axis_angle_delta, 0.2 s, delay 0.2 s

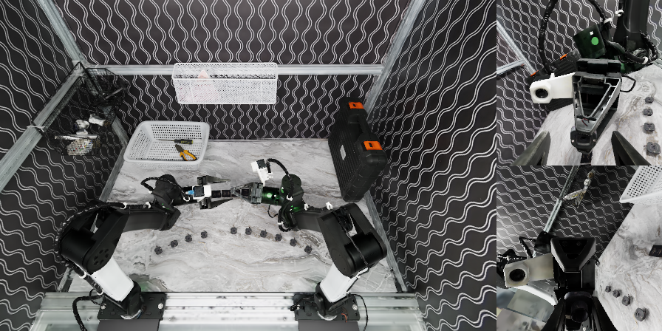R 299 -16 222, 13 99 4, 47 -3 -88, 24. L 298 9 228, 11 -99 7, -87 -13 -48, 59. Camera -125 -62 879, 63 0 -78, 0 -100 0

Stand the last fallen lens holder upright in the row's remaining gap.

right rotation: -0.13 -0.99 0.02 0.3; gripper: 1.8
left position: 0.0 -0.1 -0.2; rotation: 0.14 0.99 0.09 0.4; gripper: 5.6
